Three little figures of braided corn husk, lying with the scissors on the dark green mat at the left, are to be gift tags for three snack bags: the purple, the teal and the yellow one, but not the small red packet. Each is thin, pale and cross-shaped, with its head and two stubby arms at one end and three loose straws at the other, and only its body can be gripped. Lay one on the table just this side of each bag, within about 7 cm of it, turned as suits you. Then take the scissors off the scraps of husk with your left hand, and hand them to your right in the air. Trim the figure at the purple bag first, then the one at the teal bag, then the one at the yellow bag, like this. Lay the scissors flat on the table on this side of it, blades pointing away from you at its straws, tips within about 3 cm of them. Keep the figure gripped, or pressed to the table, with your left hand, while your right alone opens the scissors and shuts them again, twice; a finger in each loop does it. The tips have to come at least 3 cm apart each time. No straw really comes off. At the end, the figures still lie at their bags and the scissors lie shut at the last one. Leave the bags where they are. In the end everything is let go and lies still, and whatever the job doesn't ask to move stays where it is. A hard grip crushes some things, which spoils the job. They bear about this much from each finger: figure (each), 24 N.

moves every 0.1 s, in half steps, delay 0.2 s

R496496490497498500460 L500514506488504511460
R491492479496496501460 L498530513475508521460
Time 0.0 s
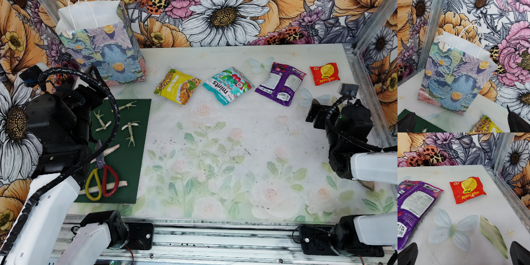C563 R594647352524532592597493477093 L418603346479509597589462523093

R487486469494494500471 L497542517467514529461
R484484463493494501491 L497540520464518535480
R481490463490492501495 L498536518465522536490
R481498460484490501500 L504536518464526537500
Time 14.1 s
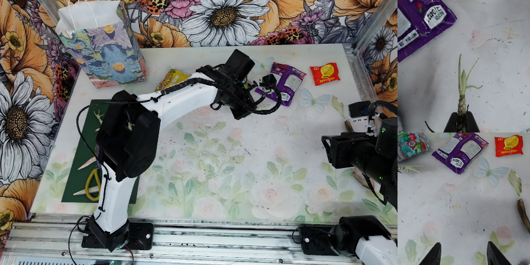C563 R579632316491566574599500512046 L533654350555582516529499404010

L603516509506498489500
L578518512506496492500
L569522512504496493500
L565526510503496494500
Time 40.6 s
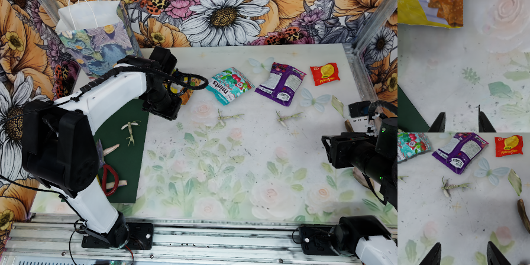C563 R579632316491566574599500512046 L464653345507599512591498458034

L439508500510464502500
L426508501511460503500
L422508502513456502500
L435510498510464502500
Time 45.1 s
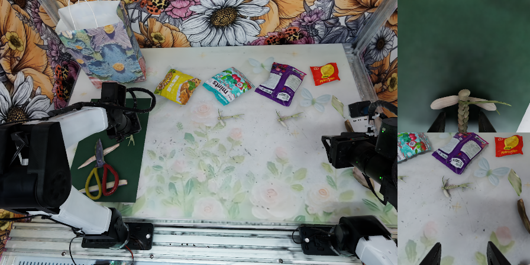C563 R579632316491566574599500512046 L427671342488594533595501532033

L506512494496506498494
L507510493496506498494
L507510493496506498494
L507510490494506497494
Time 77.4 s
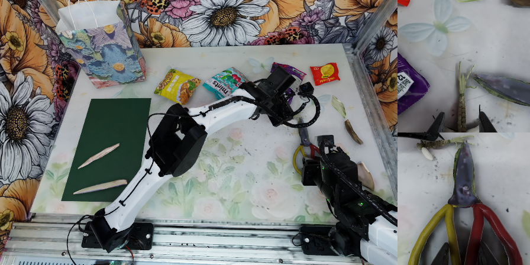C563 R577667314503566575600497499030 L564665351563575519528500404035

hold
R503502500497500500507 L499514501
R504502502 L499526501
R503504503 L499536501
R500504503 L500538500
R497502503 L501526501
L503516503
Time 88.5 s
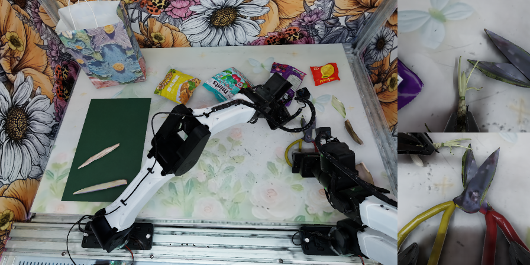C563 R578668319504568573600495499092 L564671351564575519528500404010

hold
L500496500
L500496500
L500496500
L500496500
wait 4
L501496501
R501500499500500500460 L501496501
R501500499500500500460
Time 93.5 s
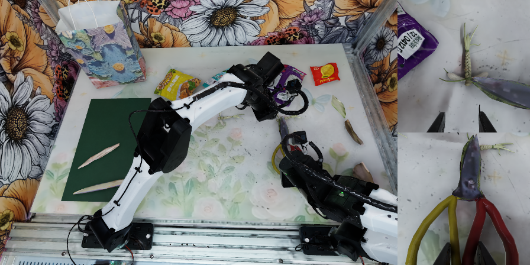C563 R557659310501573569599491508027 L547659349550586510524498403034

R435476513515516507490 L436470514506510506500
R432478510514514506490 L435470513504510504500
R435480507513514505490 L435470515506510506500
R435482507513512502490 L435472515506510506500
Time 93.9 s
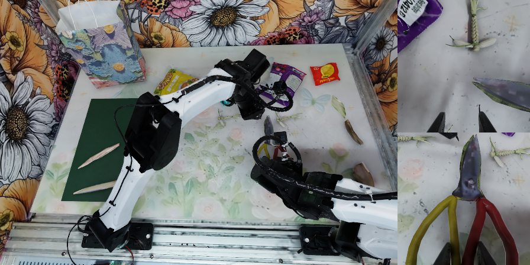C563 R544658310501571570600493505027 L535660350543590507520497402034

R440484507513512502490 L435476515506508506500
R448486506511510500490 L435478513504508507500
R456488506511510500490 L440482516506508506500
R462490506510508499490 L444484517507508507500
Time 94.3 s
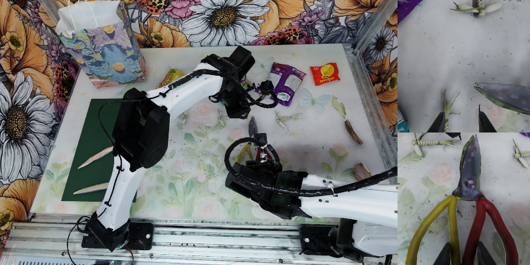C563 R532658310501571571600495503027 L524659350538592504517497402034

R470498509511508497490 L452492516508508506500
R478504512510508496490 L457498516508506506500
R486508514510506496490 L469506516508506506500
R488508517511504497490 L477508519508506503500
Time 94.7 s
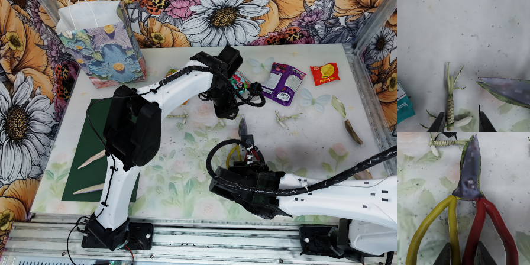C563 R524658309502570571600496502027 L516660350534594501515496401034

R490508518511504500490 L487512521508504503500
R490506518513504502490 L492516521508504500500
R493502518513504502490 L498512524508502500500
R495500518511504500490 L499510523508500500500
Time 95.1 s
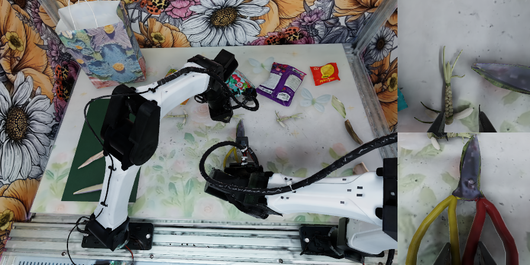C563 R522662310504571570600494501027 L511663349530595500512496401034

R501502518511504500490 L501504524509500497500
R502504517511504497490 L501504521507500499500
R502506517511502497490 L501504521506500497500
R508510517510502496490 L501502521506500497500
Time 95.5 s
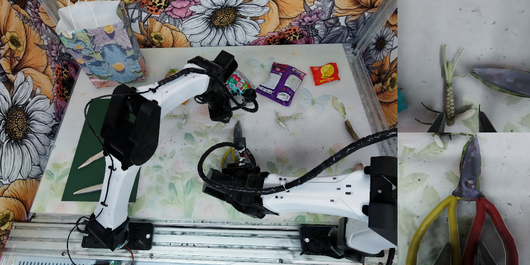C563 R520665310503570571600495501027 L511665350529596501511497401034

R509508519510502496490 L501502518
R514506514510504496490 L501504516
R517502515509504495490 L503504509
R517500512510504493490 L503504506
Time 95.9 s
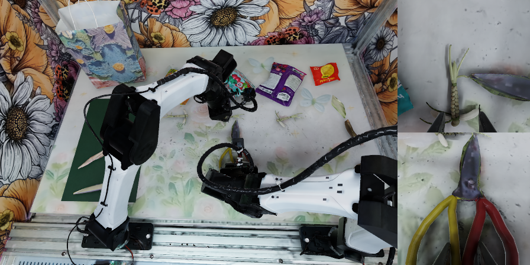C563 R519666311501570572600497501027 L511665351530595502511499401034

R518498513510504493490 L503504503
R518498513509504492490
R520498512509504492490
R515498510507504493490
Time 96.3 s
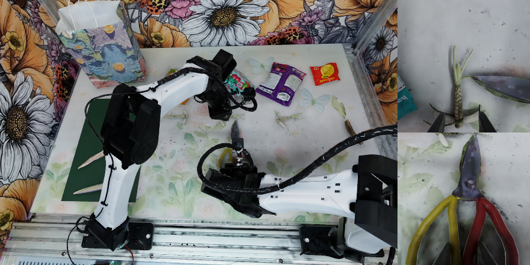C563 R519667311501569572600497501027 L511665352530595503511500401034

R513498507504502496490
R507498504
hold
hold
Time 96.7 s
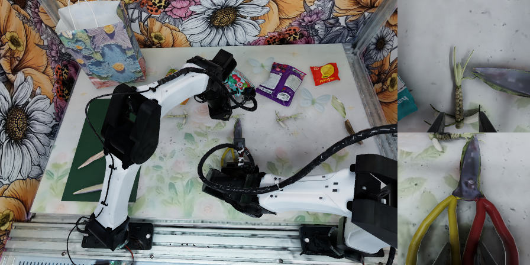C563 R521667313504567574600494500027 L511665352530595503511500401034

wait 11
R500500500 L500512503500498500500
R504502499 L498524504500496500500
R506506500 L498534504
R506508500 L497540503
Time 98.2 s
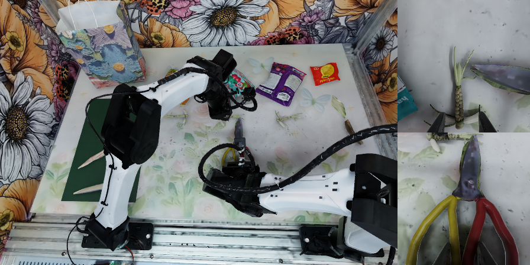C563 R521667313504567574600494500027 L511665353530595503511500401034

R501506501 L494544500
R499506499 L494544500
R499506499 L494532500
R500506497 L496520498
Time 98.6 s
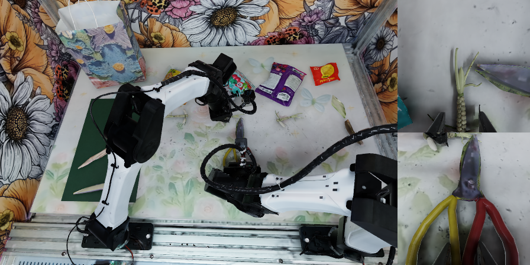C563 R522667313504567574600494499027 L512670353530595504511500401034

R500506497 L496514498499496501495
R501506499 L494514500499496501495
R501506499 L494512497499496501494
R501506499 L494512497499496501494
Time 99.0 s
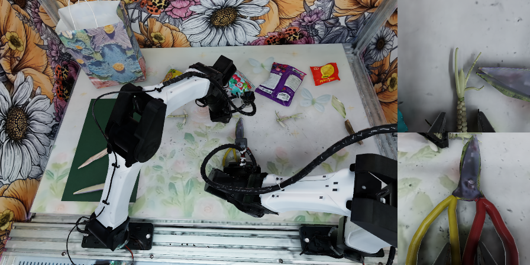C563 R522667313504567574600495499027 L512671353530595504511500401031

R501504507499500499517 L493512496499498501494
R500504514499500499517 L493510496497498503494
R498504516499500499515 L492510494497500503494
R497504514 L492510494497500503494
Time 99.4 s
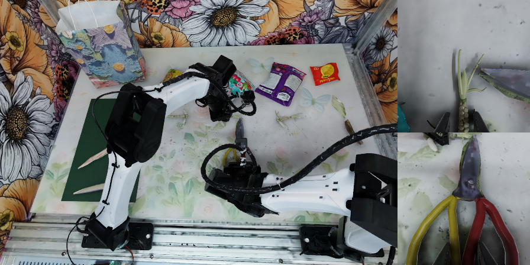C563 R522667314504566575600495499034 L512671354531595505512501401023

R494506514 L492510494498500504494
R494506517 L493508493498500504494
R493508513 L492510491497500506494
R491508505 L492506491
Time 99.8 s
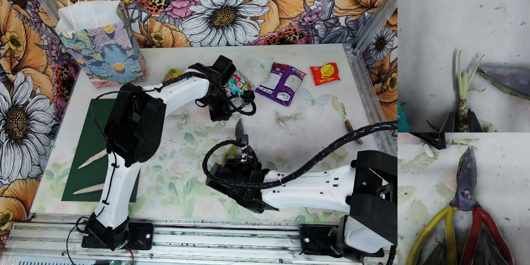C563 R523667316505566575600494498042 L512671354532595505513501401015

R489510500 L492502491
R489510500 L493500493
R490510498 L493500493
R490510498497498500540 L494500494
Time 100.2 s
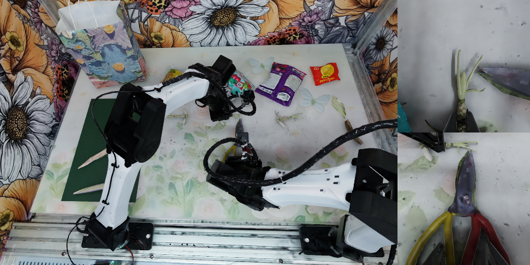C563 R523667317505565575600494498042 L512671354532595505513501401010

R492510500497498500540 L494500494
R493506498497498500532 L496500493
R496504498497498500512 L494500494
R499500499500500500506 L494500494
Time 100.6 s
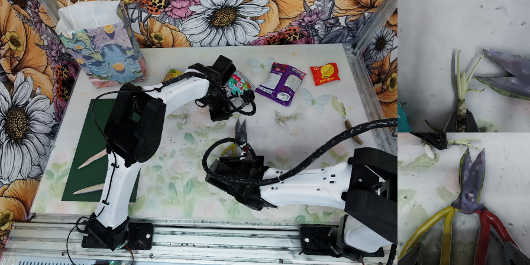C563 R522668317505566575600494499083 L512671354532595505513501401010

L494500494
L494500494
L496500496
L499500496
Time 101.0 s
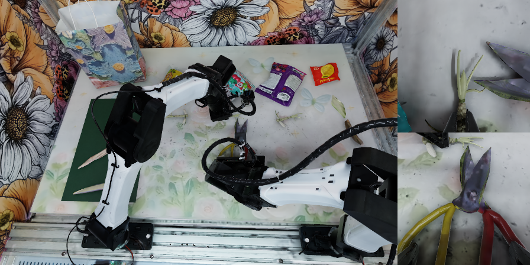C563 R522668317504567574600494500092 L512671354531595505513501401010

hold
hold
hold
hold
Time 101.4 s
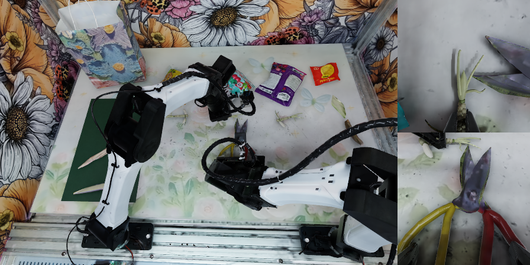C563 R522668317504567574600494500092 L511671353530595504513500401010

hold
R503500500500500500460
R503500500500500500460
R503500500500500500460
R501500499500500500460
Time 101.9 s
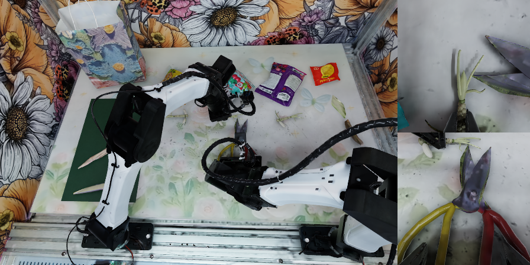C563 R522668317504567574600494500074 L511671353529596504513500401010

R501500499500500500460
R501500499500500500470
R501500499500500500471
R500500500500500500471
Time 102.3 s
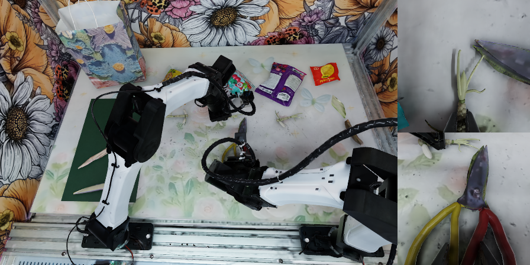C563 R522668317504567575600494499030 L511671353529596504513500401010

R501502504500500500514
R503502511500500500514
R501504516499500499512
R500504520
R498504516
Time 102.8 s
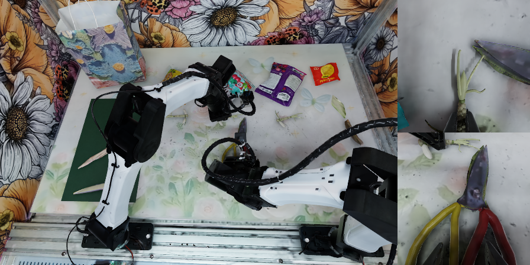C563 R522668318504566575600494499042 L511671353529596504513500401010

R491502511
R488498508
R488498508
R488498508498498504540
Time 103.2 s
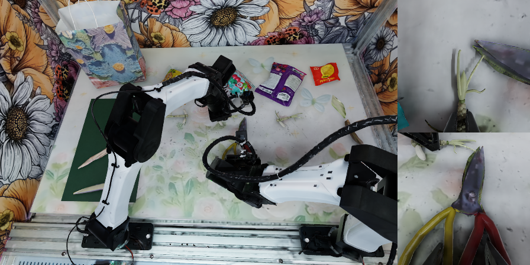C563 R524668319506567574600492498042 L511671353529596504513500401010

R488498508498498504540
R491500505498498504532
R496502501499498501512
R497502500499498501506
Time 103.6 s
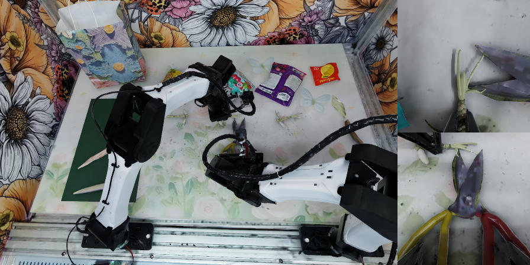C563 R523668320505567574600494499083 L511671353529596504513500401010

hold
hold
hold
hold
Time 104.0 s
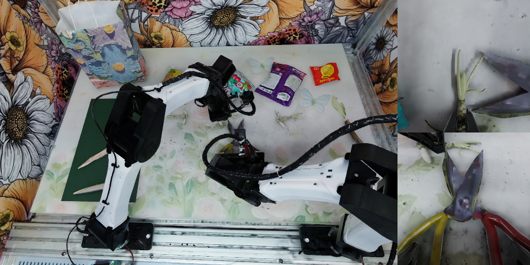C563 R522668320504567574600494500092 L511671353529596504513500401010

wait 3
R501500499501502499460
R501500499501502499460
R503500500501502499466
R501500499500500500486
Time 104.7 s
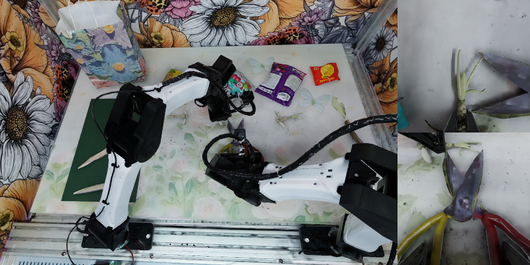C563 R522668320504567574600494500064 L511671353529596504513500401010

R501500499500500500493
hold
hold
hold
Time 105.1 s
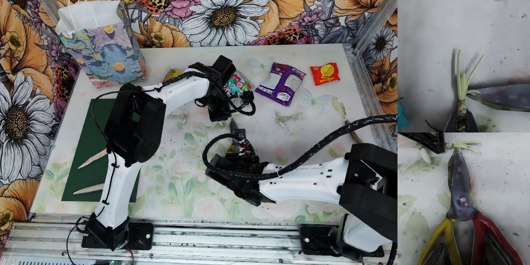C563 R522668320504567574600494500040 L511671353529596504513500401010

R502504490 L500498500
R500506483 L500494500
R502506479 L500492500
R503506477 L501494499
R505504476 L501494499
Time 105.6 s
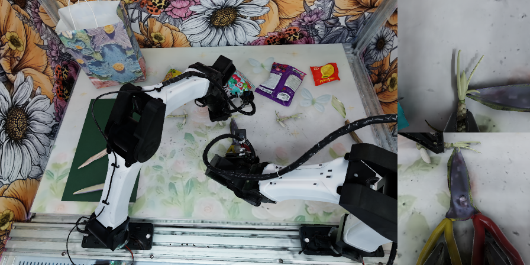C563 R522668320504567574600495499040 L511671353529596504513500401010

R508504479 L501494499
R509500486 L500494500
R510496493 L500492500
R510498496 L500494500
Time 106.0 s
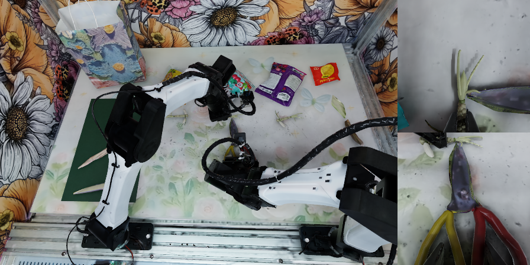C563 R521669317503567574600496499040 L511671353529596504513500401010

R510498496 L500494500
R510498496 L501494501
R509498495 L503494500
R509498495 L503494500
R510498496 L501494501
R510496496 L501494501
R507498496 L501494501
R503498497 L501494501
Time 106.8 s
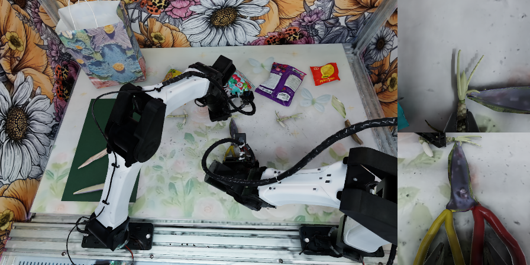C563 R522669317504567574600495499040 L511671353529596504513500401010

L501494501
L501494501
L501494501
L501494501
